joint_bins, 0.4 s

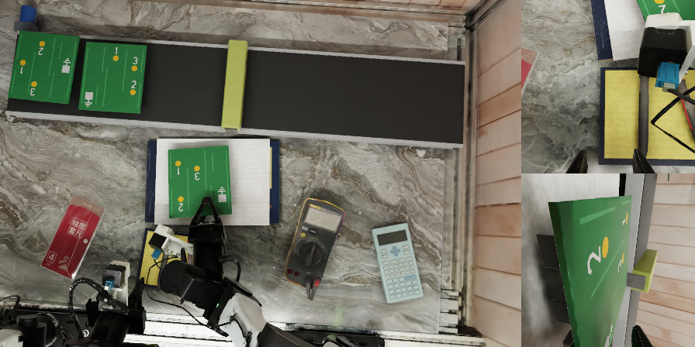R joints 65 107 36 35 52 -60, 280 -23 62, 92 12 -38, 38 5 92, 31. L joints -87 73 40 -51 -40 -80, 119 111 95, 64 -4 -77, -7 -100 -1, 32. Camera 252 -144 981, 11 2 -99, 7 -100 -1

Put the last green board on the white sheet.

129 127 128 126 130 129 88 128 128 128 128 128 128 92
